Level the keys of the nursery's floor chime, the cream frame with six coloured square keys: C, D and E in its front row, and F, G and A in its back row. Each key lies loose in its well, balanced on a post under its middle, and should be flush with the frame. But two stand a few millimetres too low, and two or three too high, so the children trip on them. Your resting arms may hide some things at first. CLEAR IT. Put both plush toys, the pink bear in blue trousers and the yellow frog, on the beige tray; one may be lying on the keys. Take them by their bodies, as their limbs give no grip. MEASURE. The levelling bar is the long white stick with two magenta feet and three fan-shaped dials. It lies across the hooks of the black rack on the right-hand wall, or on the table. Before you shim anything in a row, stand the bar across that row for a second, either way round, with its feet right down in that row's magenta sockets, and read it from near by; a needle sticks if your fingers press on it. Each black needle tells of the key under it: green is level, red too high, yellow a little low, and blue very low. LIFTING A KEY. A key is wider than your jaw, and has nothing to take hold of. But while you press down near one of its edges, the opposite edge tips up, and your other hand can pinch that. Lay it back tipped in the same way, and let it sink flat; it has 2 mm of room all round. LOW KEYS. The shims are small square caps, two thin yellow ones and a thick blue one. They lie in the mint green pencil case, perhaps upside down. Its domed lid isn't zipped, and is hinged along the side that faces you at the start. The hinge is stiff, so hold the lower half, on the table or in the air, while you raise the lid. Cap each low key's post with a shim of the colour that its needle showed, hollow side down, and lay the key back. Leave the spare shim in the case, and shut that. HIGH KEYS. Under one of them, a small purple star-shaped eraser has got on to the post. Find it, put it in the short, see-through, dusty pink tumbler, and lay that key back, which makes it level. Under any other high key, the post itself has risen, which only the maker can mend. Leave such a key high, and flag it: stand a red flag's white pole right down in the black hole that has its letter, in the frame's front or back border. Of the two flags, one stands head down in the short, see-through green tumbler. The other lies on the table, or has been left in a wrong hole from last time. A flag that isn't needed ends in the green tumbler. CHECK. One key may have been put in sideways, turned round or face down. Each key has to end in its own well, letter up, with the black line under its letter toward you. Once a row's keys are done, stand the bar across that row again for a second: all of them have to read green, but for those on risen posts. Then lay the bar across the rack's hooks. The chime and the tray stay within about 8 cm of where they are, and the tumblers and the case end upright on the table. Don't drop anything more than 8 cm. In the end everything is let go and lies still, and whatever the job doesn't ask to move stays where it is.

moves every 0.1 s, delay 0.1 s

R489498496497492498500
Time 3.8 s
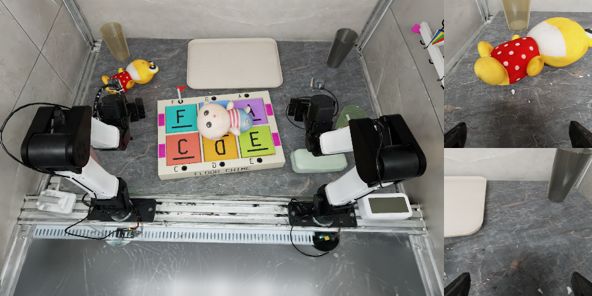C563 R576688394515538591599493487093 L413695395476547585597509523093

R478496492495483496500
R465491487492473493500
R456487484491465491500
R449489482489460490500
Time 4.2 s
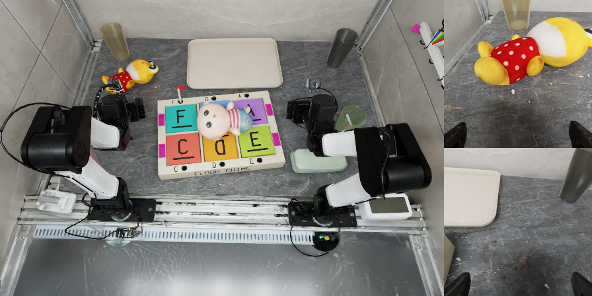C563 R570687391500544590599489506093 L413695395476547585597509523093

R446491481487458489500
R445493478486457489500
R444494475486456488500
R444494472486455489500
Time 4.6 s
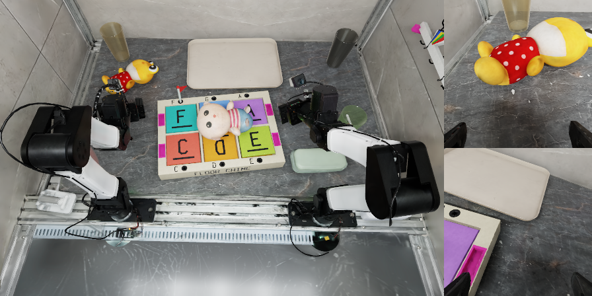C563 R555683388471555578588483545093 L413695395476547585597509523093

R445493470486455489500
R446494468485455489500
R448498466484456489500
R450499464483456489500
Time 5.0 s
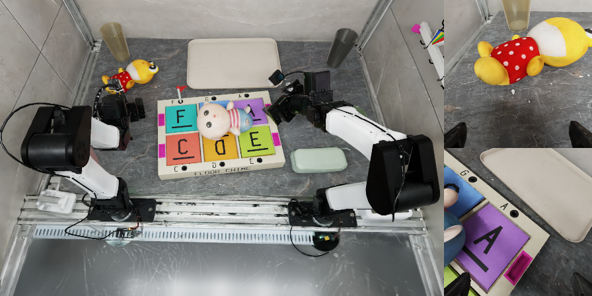C563 R539679383449567554560483578093 L413695395476547585597509523093

R452498462484456489500
R454495462484457489500
R456494460484457490500
R466503463485464492500
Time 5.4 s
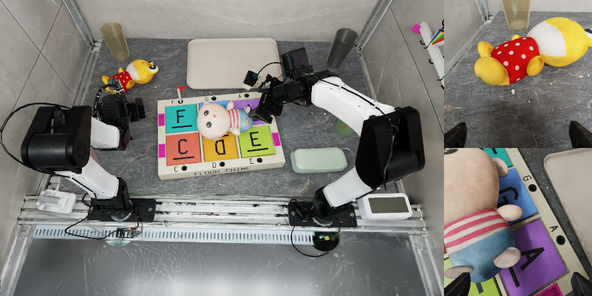C563 R525677378442578525526488596093 L413695395476547585597509523093

R477513466486471493500
R490514471489482495500
R496507480492489498500
R497497487496494501500
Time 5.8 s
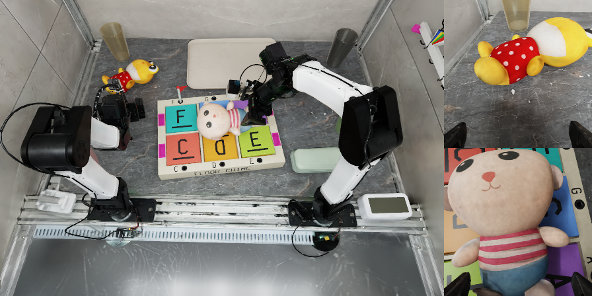C563 R518681372445584501499499600093 L413695395476547585597509523093

R497494491497496502500
R496494493498496502500
R496494494498497502500
R496494495498498502500
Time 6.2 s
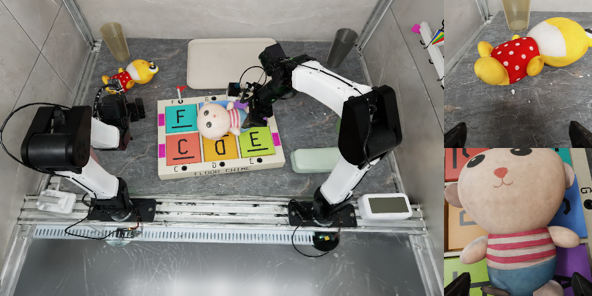C563 R517680370445584499497500600093 L413695395476547585597509523093

R497496496
R498499497
hold
hold
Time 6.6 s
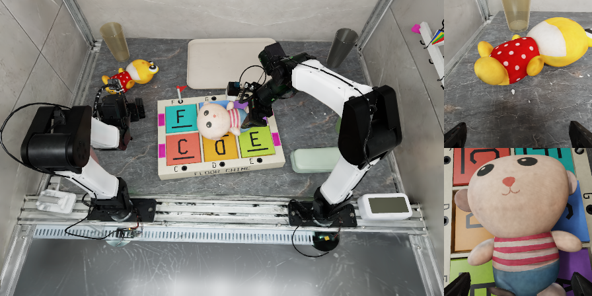C563 R517679369444583497496501600093 L413695395476547585597509523093

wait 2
R499510504500499500500
R499519506500497500500
R496528508501496500500
R495532508501496500500
R491531505
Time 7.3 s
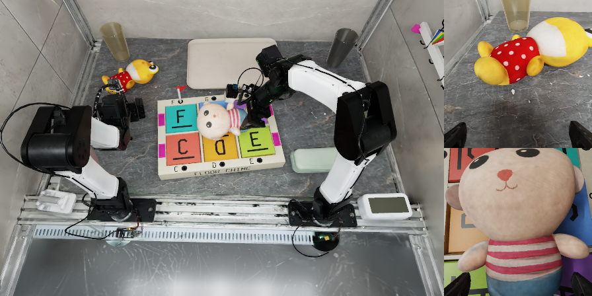C563 R516684371444583495493502600093 L413695395476547585597509523093

R488531501
R490522499
R495514500
R500508501
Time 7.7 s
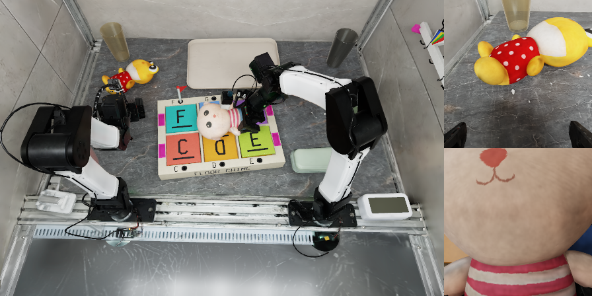C563 R512691371444583494489500599093 L413695395476547585597509523093

R502507501
R503507499
R503504500
R502503500
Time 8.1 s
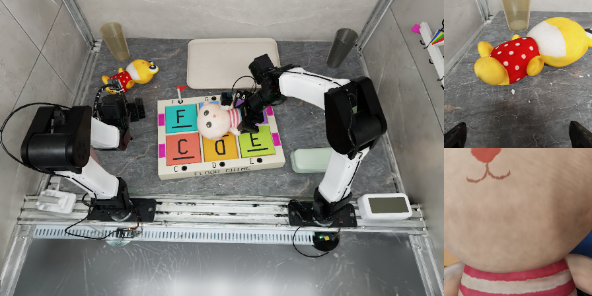C563 R512692371444582494490500600093 L413695395476547585597509523093

R502502500
R501502499
R502502499
hold
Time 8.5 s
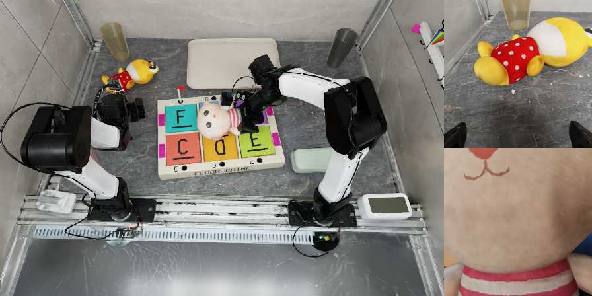C563 R512692371444582494491501600093 L413695395476547585597509523093

hold
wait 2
R500500500500500500495
R500500500500500500495
R500500500500500500490
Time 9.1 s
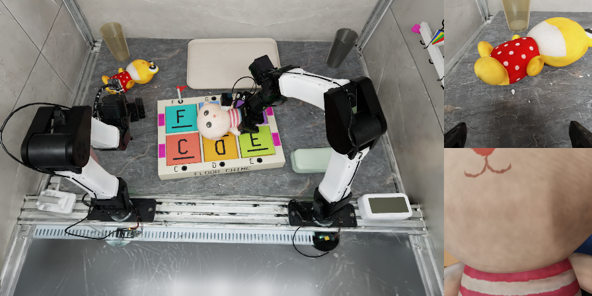C563 R512693371444582494491501600090 L413695395476547585597509523093

R500500500500500500490
R500500500500500500490
R500500500500500500490
R500500500500500500490
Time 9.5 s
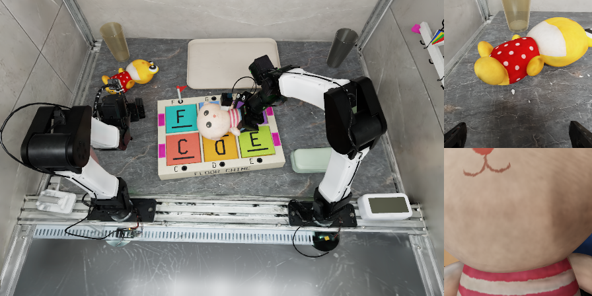C563 R512693371444582494491501600077 L413695395476547585597509523093

R500500500500500500490
R500500500500500500490
R500500500500500500495
R500500500500500500495
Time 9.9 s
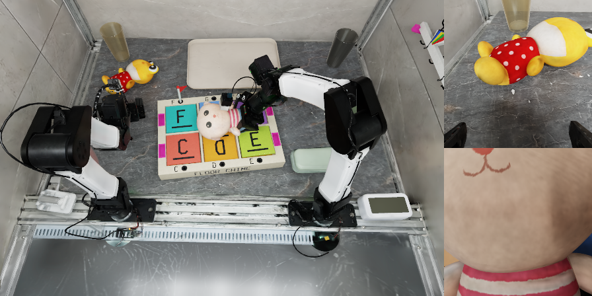C563 R512693371444582494491501600076 L413695395476547585597509523093

R500500500500500500495
R500500500500500500505
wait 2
R503487502500501500500
R505473504500502500500
R510466523501513500500
R514460544502523501500
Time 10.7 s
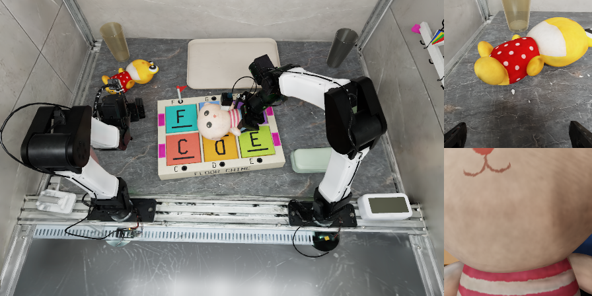C563 R513691371445583493493503600076 L413695395476547585597509523093

R518465564503534502500
R519471574503540502500
R518482577502542502500
R517491580502544503500
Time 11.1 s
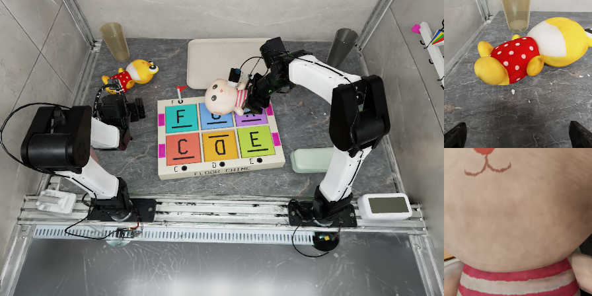C563 R520685390448584513528502596076 L413695395476547585597509523093

R517494583503545503500
R518492585505546503500
R518490589507546503500
R519489589508546503500
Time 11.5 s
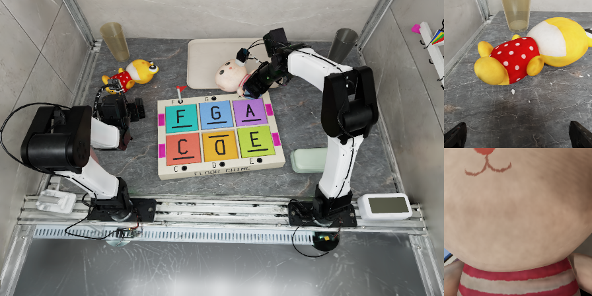C563 R526689411460586531566504575076 L413695395476547585597509523093

R521492589508546503500
R524494587508546503500
R526498584508546502500
R527502581508546502500
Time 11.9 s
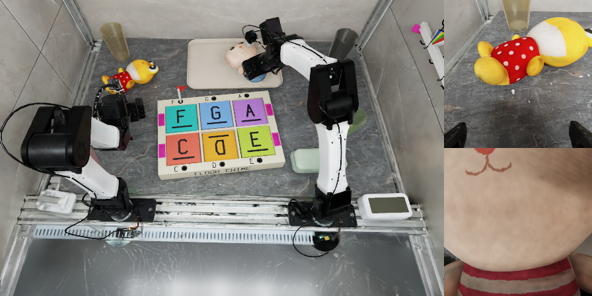C563 R532694435478586547591501542076 L413695395476547585597509523093

R524507563507538501500
R522512546505531501500
R517513525504520500500
R512509518505513500500
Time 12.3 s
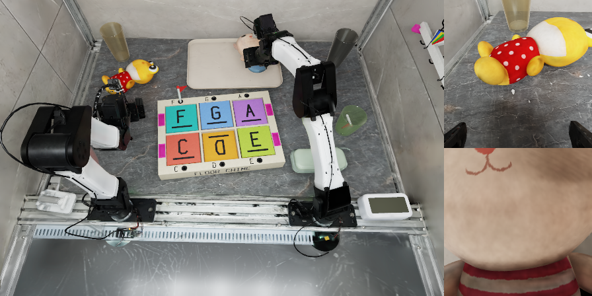C563 R536703450493585552599501513076 L413695395476547585597509523093

R510501513505508500500
R509500511505506500500
R508500510504504499500
R508499509504504499500
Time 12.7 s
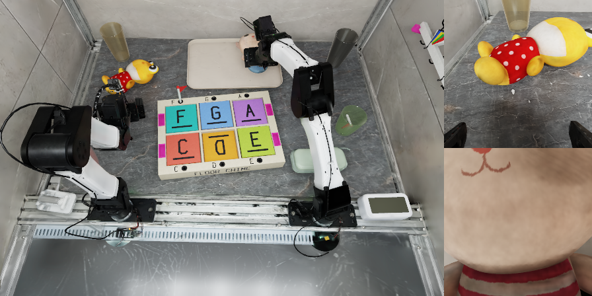C563 R537703451494584554600501508076 L413695395476547585597509523093

R508499508504503499500
R508499508504503499500
R507499507503503499500
R506498505502502499500
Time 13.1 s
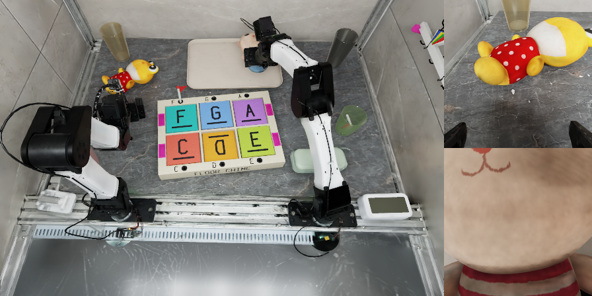C563 R538703452495583556600501507076 L413695395476547585597509523093

R505498504
R502499503
R499499502
R498499501
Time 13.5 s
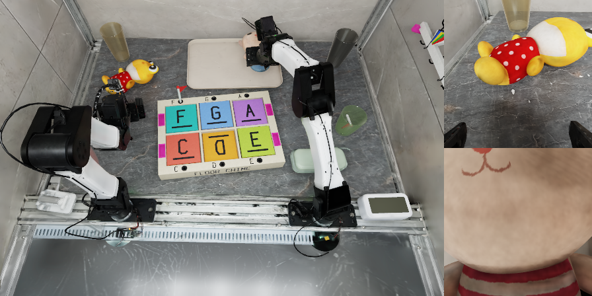C563 R540703453497583556600500505076 L413695395476547585597509523093

R497498501
R497498501
R497498501
R497498501
R498498501
R498498501
R498498500
R498498500500500500517 L498492507496509503500
R498498500500500500517 L496484513493517506500
R499485492500500500511 L493475522489528509500
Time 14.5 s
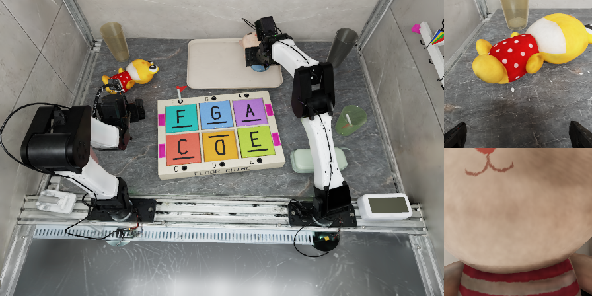C563 R539703454497582557600500505091 L412695395479550584598512518093

R500472482 L495469528487537512500
R501460481 L500479527483543513500
R502442486 L505490521479547513500
R500441493503500502500 L507504516476548513500
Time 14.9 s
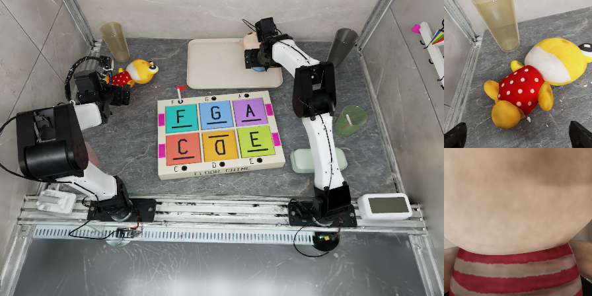C563 R540702450498584553600499505091 L405681408497555584596526487093

R499451495504500502500 L507511513474548512500
R500465493 L507513510475548512500
R500475492 L506512508476547511500
R500479492 L505515505476547511500
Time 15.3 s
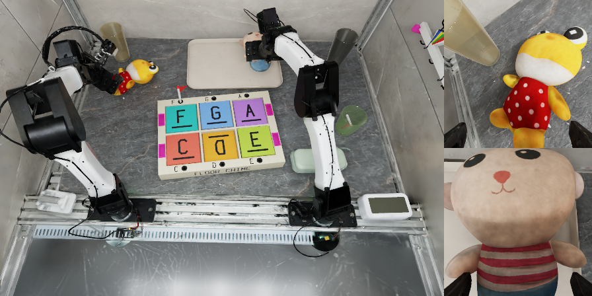C563 R540695451498583556600499505091 L403680418516570569579533448093

R499478493 L504518503475546510500
R499479494 L505528496478539507500
R499485496 L507536488480532504500
R499494497 L511531479484521500500
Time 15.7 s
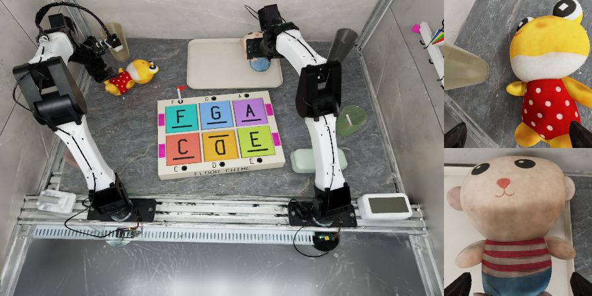C563 R540688450497582558600500505091 L400685426528585545544530415093

R498504498 L510518482489513499500
R498509498 L508505487494507498500
R498508499 L505499493497504498500
R499508500 L503499495498503498500
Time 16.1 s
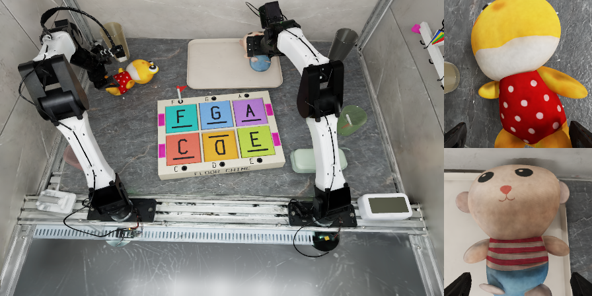C563 R540688449497582557600500505091 L401690423531588535535524409093

R500507500 L504499496498502498500
R500507501 L504500497
R500506501 L504501498
R500505501 L502502499
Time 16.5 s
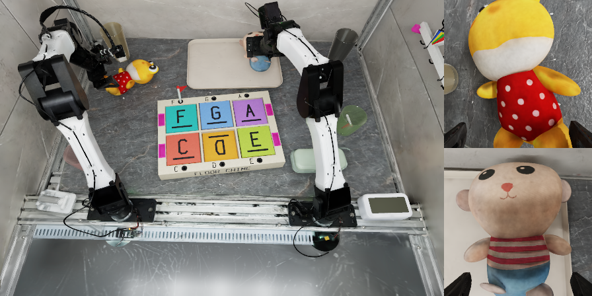C563 R540688449497582557600500505091 L402689422531589533534522409093

R500505501 L502502500
R500505501 L501502501
R500505501 L501500501
R500505501
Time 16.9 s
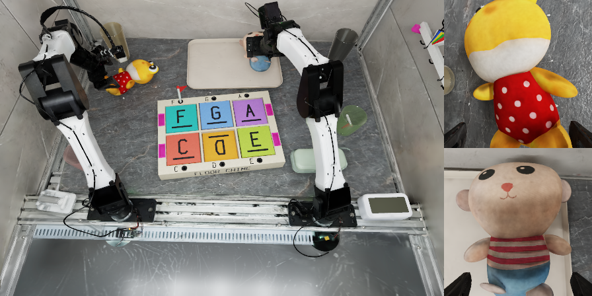C563 R540688449497582557600500505091 L402690422533589533534521408093

R500505501
R500504501
hold
hold
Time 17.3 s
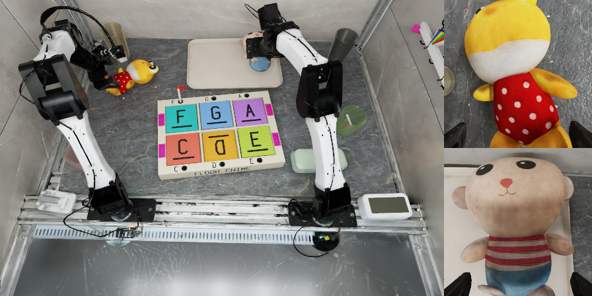C563 R540690449497583556600500505091 L402690422533589533534521408093

R500498501
R500498501
R500498501
R500498501
R500498501
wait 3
L500508500500497500500
L501515499500494500500
L501523497500491500500
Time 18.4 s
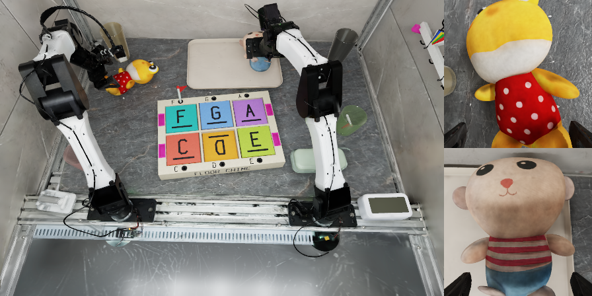C563 R540690449497582557600500505091 L402691422533588534535522409093

L501525495500489500500
L500519501502490502500
L500512507504492503500
L502508512504494504500
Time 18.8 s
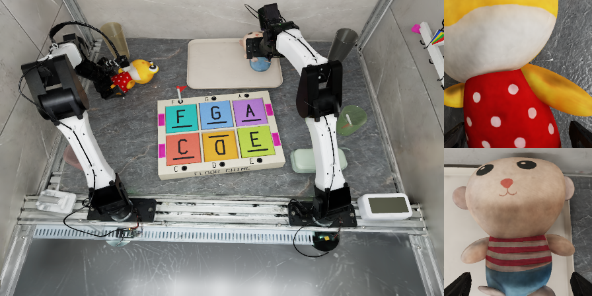C563 R540690449497582557600500505091 L403702420532589534543518412093

L504510512503496503500
L503508507502497503500
L502509502
L501510497
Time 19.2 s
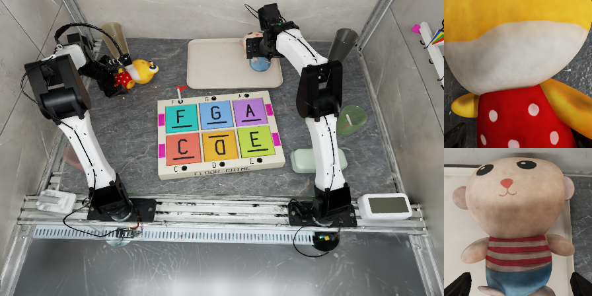C563 R540690449497582557600500505091 L404702424530587539545523414093

L500508496
L501508496
L501508495
L501507496
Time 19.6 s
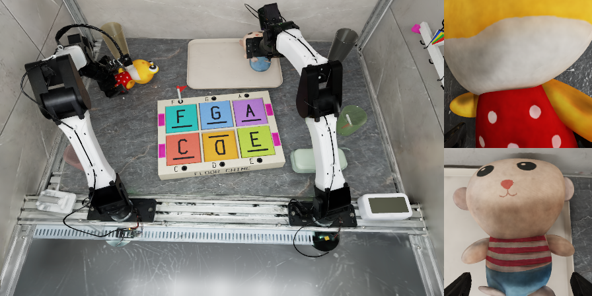C563 R540689449497582557600500505091 L404704424529588538546523414093

L501504497
hold
hold
hold
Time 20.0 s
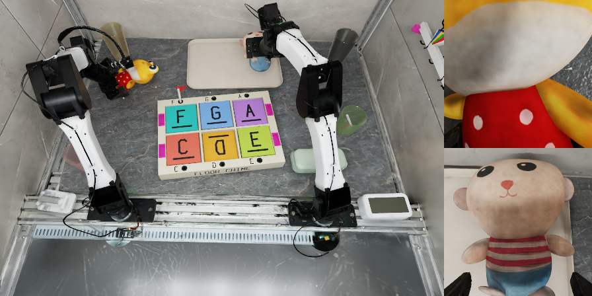C563 R540689449497582557600500505091 L404705423528588537546522414093

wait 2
L500499500500501500495
L500499500500501500495
L500499500500501500490
L500499500500501500490
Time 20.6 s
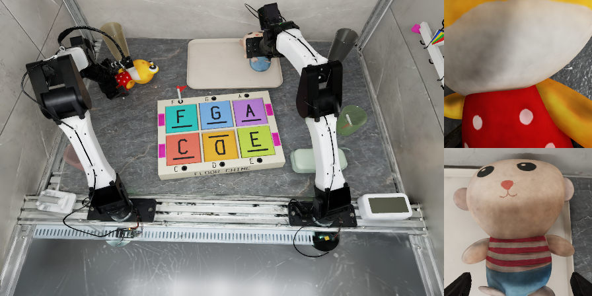C563 R540689449497582557600500505091 L404705423528588537546522414085

L500499500500500500490
L500499500500500500490
L500499500500500500490
L500499500500500500490
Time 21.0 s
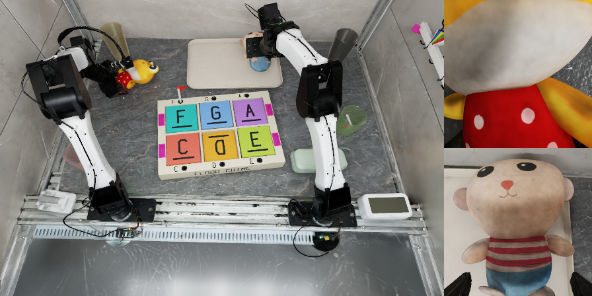C563 R540689449497582557600500505091 L404705423528588537546522414073

L500499500500500500490
L500499500500500500495
L500499501500500500495
L500499501500500500495
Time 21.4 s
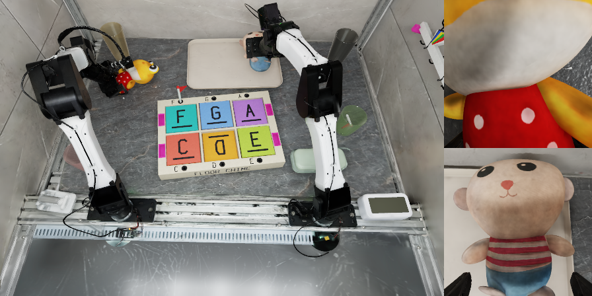C563 R540689449497582557600500505091 L404705423528589537546522414072

L500499501500500500505
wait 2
L500485500
L501471499
L518462504501496500500
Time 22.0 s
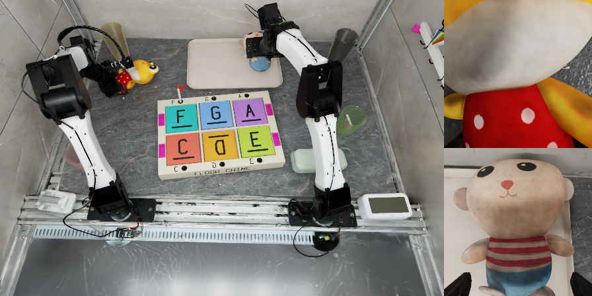C563 R540689449497582557600500505091 L404704422528589535546520414072

L535456510502492500500
L554457515504488500500
L563460520505485500500
L563469521505481499500
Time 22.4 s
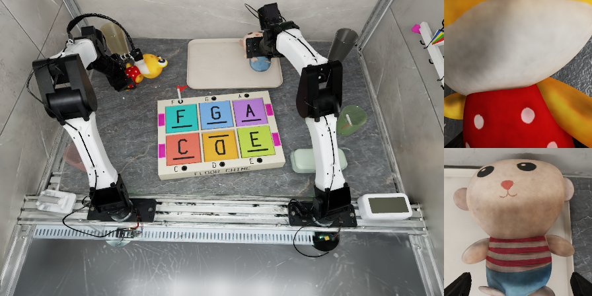C563 R540689449497582557600500505091 L420695425526590536550519415072

L558479522504478499500
L555485523504477499500
L554485525505476500500
L555485530506476500500
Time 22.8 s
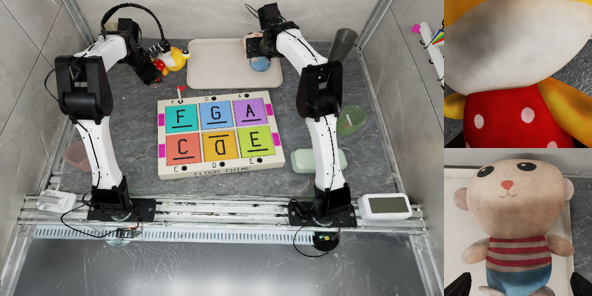C563 R540689449497582557600500505091 L443692427521591537561518423072

L556490533506475499500
L556499531505475499500
L555506527503475500500
L553511525502475500500
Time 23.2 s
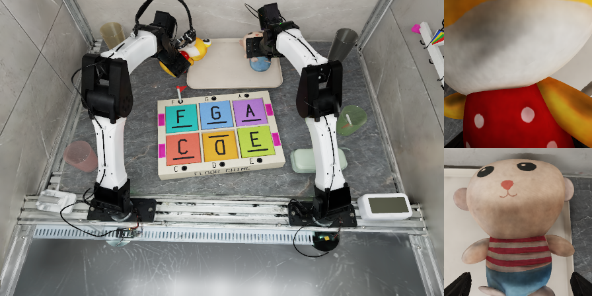C563 R540689449497582557600500505091 L466691434514589543573520435072

L553512524502475500500
L538518519502478500500
L523524514502482501500
L504527508501486501500
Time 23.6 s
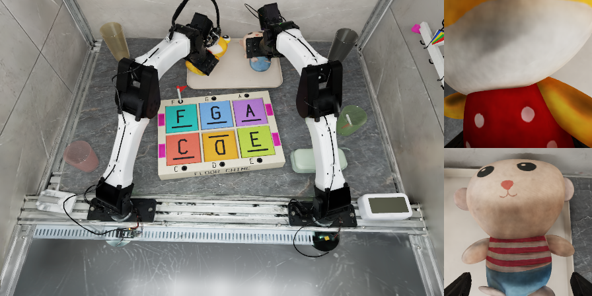C563 R540689449497582557600500505091 L486697438508589545582520446072

L495525509502490501500
L491513511504492500500
L492506511505494500500
L493503511505495500500
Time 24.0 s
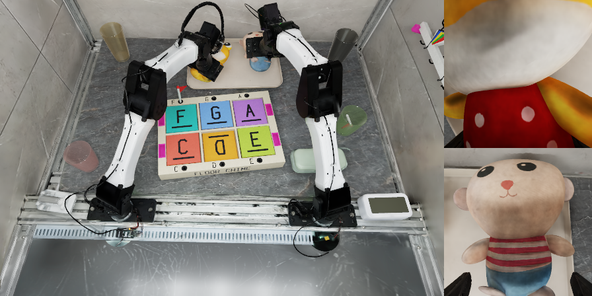C563 R540689449497582557600500505091 L486703437505590543584519450072

L493501511505496500500
L493501510504496501500
L493501510504496501500
L493501509504497500500
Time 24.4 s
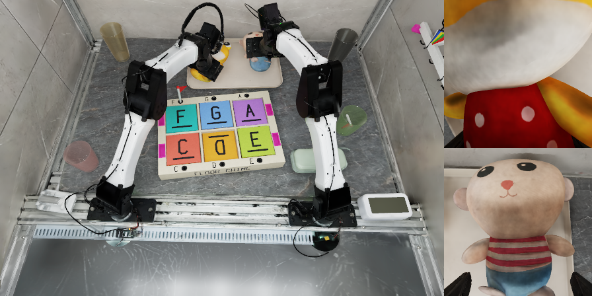C563 R540689449497582557600500505091 L486703438505590544585520451072

L494502507503497500500
L496502504
L498498502
hold
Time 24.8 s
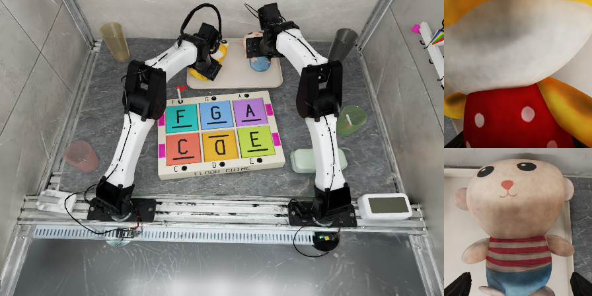C563 R540689449497582557600500505091 L484703440503588547586521454072

L501498500
L502499500
hold
hold
L501499500
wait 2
L501498500
hold
R512493490499501498460 L501499500500501500521
R523486480498501496460 L501499500500501500521
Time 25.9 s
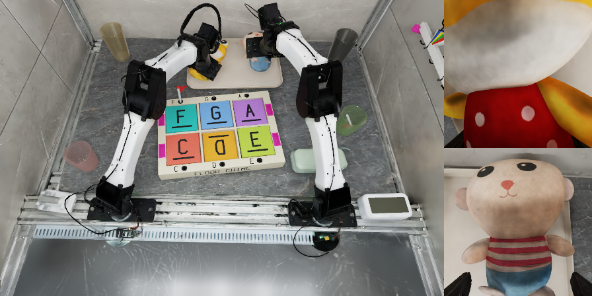C563 R540690449497582557600500505073 L484703440503588547587521455079

R537476466497502494461 L501484494500501500513
R547458461498502492481 L500470486
R556446460501503492490 L499457486
R558445459501503491500 L498444488
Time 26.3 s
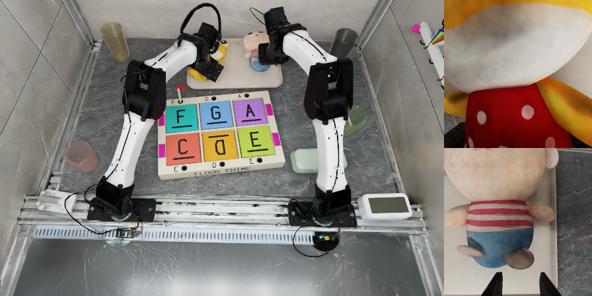C563 R550685437502586551600495504034 L484701439502589546586521454092

R557455455498503490500 L500451492
R554464453496503489500 L500464493
R553470450494502489500 L499481490
R554471447493502489500 L499489489
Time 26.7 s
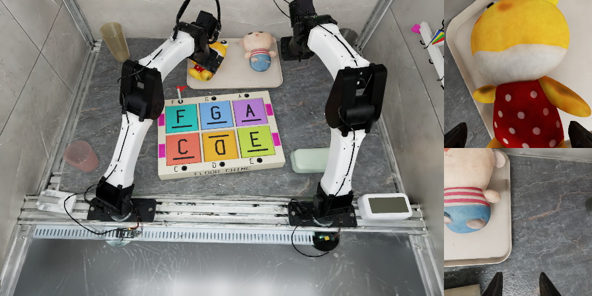C563 R566671425511586550599488500034 L484692439503588548587522455092

R555468447493502489500 L500488491
R555467447494502489500 L501488492
R554468446493502488500 L501487494
R553471445492502488500 L501489496
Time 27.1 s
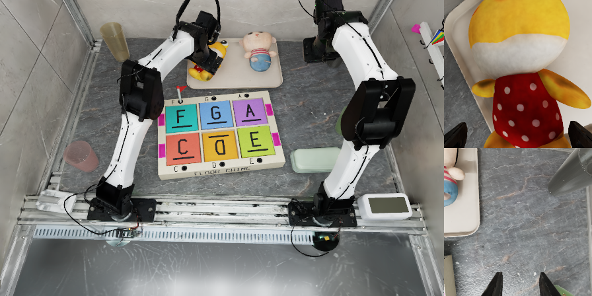C563 R582659411520586546598480497034 L483691438503588547586521454092

R552472445491501488500 L501494497
R552473444491501489500 L500502498
R551473443491501489500 L499507498
R550471443491501489500 L499508498
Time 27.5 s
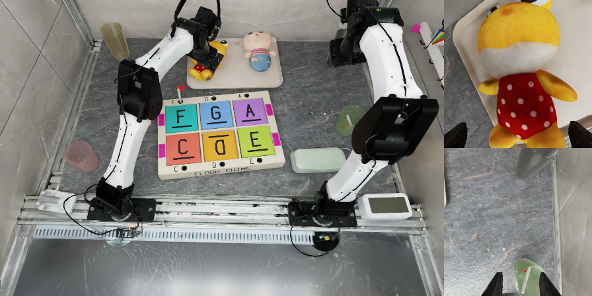C563 R598650397529587541595471494034 L484688437503588548586521455092

R549469444492501489500 L500505499
R548467446492500490500 L500504500
R548465446493500490500 L500502501
R547464446493500489500 L500502501
